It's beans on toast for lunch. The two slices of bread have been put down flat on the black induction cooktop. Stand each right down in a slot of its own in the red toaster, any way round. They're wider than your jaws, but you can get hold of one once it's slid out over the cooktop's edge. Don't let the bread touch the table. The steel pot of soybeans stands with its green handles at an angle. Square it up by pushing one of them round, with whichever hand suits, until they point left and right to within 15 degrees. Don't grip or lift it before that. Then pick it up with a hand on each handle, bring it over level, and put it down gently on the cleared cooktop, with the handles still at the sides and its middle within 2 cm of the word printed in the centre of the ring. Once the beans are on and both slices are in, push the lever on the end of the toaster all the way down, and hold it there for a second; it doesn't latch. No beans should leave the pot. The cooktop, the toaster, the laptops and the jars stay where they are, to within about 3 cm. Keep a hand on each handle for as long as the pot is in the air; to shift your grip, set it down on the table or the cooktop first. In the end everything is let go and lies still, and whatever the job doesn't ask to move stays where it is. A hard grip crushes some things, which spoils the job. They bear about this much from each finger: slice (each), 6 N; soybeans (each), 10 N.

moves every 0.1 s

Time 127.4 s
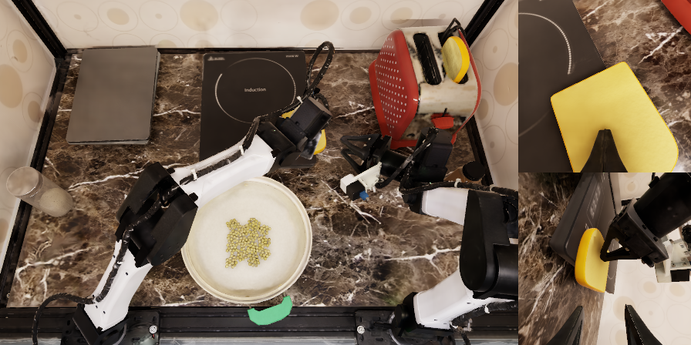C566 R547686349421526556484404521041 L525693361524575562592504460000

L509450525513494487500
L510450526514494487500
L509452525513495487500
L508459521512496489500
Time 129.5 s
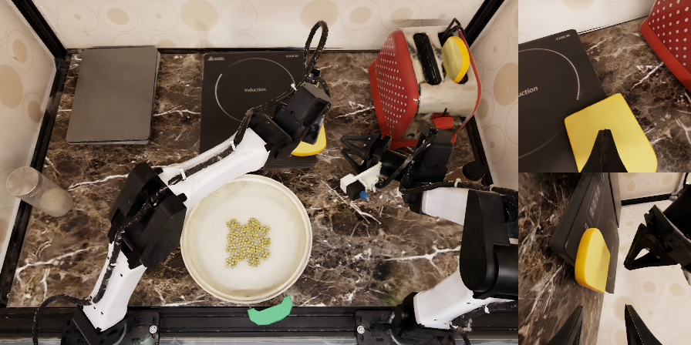C566 R547686349421525556484404521041 L526681365531567568591499459000

L469498480490521510500
L470496477489523510500
L472500473488525511500
L473506470487526512500
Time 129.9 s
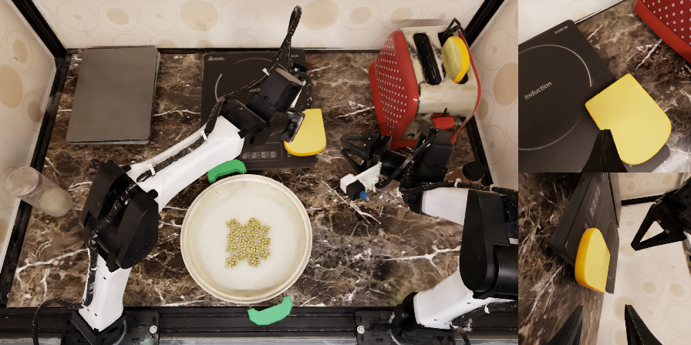C566 R547686349421525556484404521041 L516678363537574556583502444000

L472511468486526513500
L476519470486526514500
L481525473485526513500
L490531479486525512500
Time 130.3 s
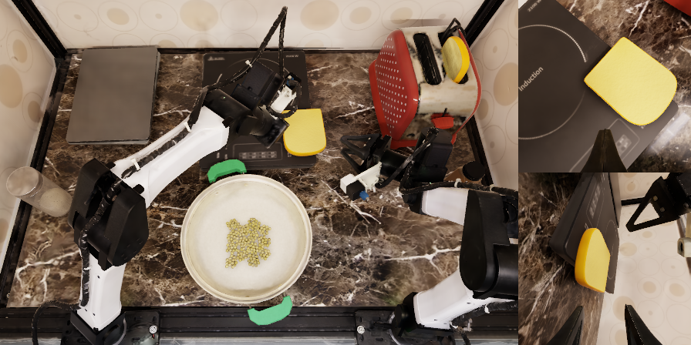C566 R547686349421525556484404521041 L509681358538584539568504427000

L498533486487523510500
L501538488488519509500
L499541486489514509500
L497536486490511507500
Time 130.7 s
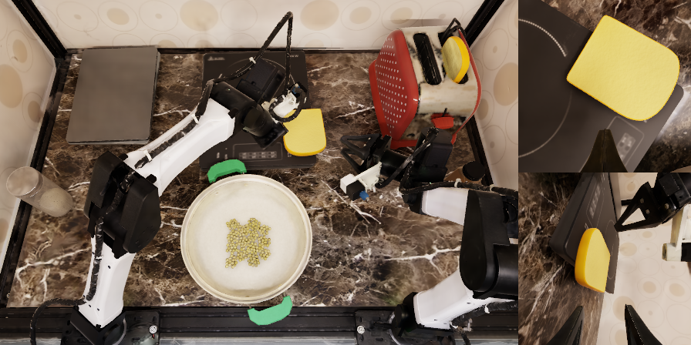C566 R547686349421525556484404521041 L509687357537589527555503417000

L498528490492508505500
L500523492493507503500
L499522493494505502500
L498523493495503502500
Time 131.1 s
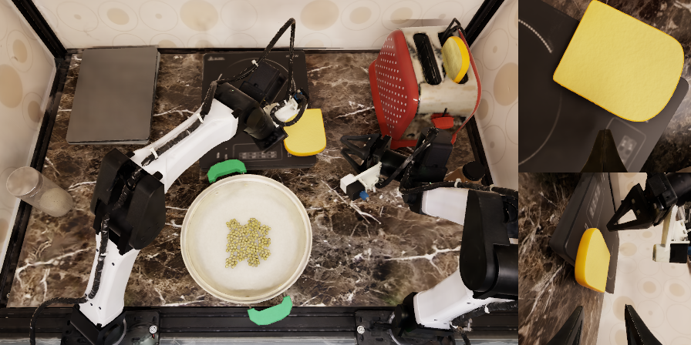C566 R547686349421525556484404521041 L509690356537590524551502414000

L498524493495502502500
L498527493495502502500
L497528492495502502500
L497527492494502502500
